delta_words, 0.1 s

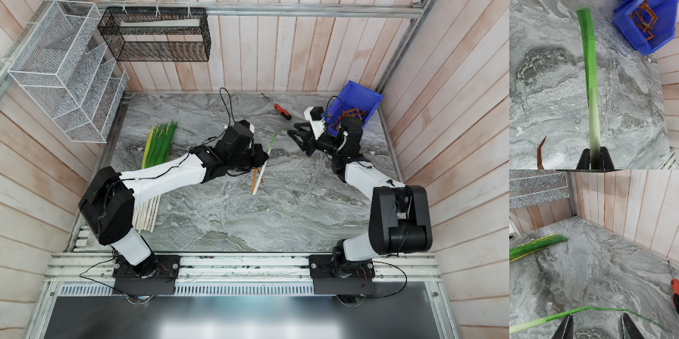R 132 687 527, -78 19 59, 61 8 79, 32. L 36 730 450, 63 63 44, 74 -66 -13, 9. Camera 895, 0 88 48, 100 -1 0

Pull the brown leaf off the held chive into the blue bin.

R left 73 down 14 near 26 tipaway 4 ccw 15 tipleft 4 L left 52 up 85 away 17 tipaway 3 cw 4 tipright 17 close 2
